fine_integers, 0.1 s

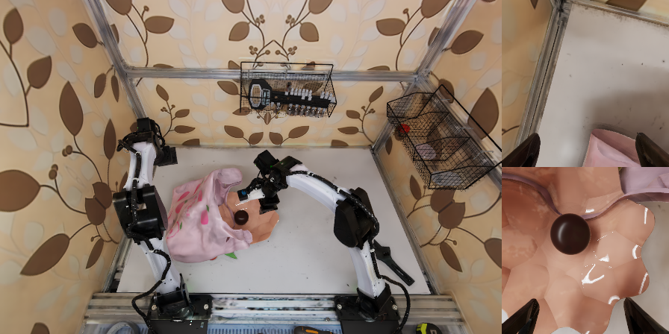R 344 46 111, 3 36 -93, 95 29 14, 81. L 478 429 188, 44 11 -89, 25 -97 0, 86. Camera -140 83 917, 63 -1 -77, 0 -100 1
34370,4623,11149,-16996,-23609,-4658,8092,47835,42896,18758,-29784,-3757,-7077,8574

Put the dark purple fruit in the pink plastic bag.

32781,10018,6907,-17056,-22700,-4242,8196,47820,42880,18770,-29798,-3744,-7068,8614
